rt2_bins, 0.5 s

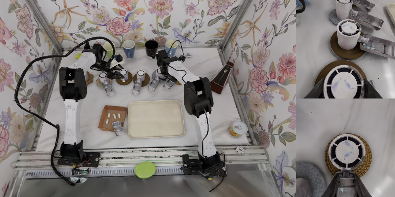R 504 -165 57, 42 -37 -83, -62 -79 3, 27. L 505 157 58, 7 -81 -58, -99 -13 6, 54. Camera -137 -41 878, 50 3 -87, 7 -100 0

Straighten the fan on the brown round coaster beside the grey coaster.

0 128 128 128 128 128 128 255 128 128 128 128 128 128 139
